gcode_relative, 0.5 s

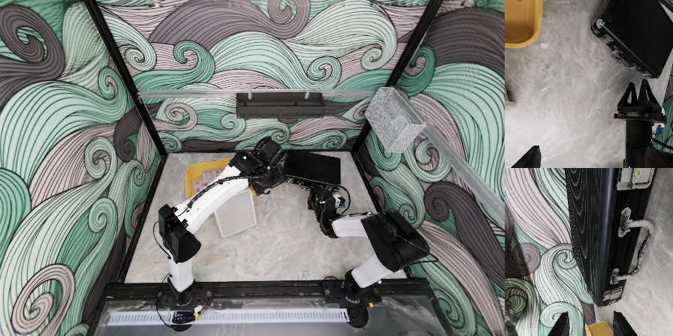R 395 -229 114, 94 -7 -34, -34 9 -94, 34. L 317 -24 271, 40 -35 -85, 22 -86 46, 79. Camera -135 60 891, 65 -1 -76, -1 -100 0

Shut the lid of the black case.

T1 G91 G1 X-0.2 Y0.1 Z0.0 A0.0 B0.0 C0.0 S34.4
T2 G91 G1 X0.0 Y0.0 Z0.0 A0.0 B0.0 C0.0 S79.6
